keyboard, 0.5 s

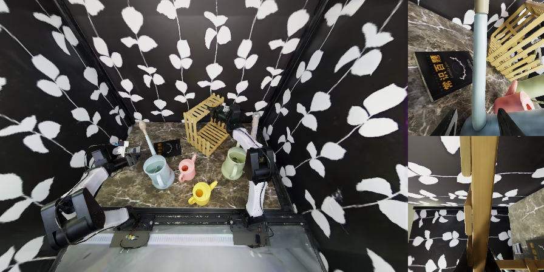R 37 485 626, -76 1 65, 0 100 -1, 13. L -374 639 379, 64 35 68, 70 -64 -33, 48. Camera 799, 1 77 64, 100 -1 0

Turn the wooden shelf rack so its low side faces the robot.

R> d4 r5 w13 e16 j3 x13
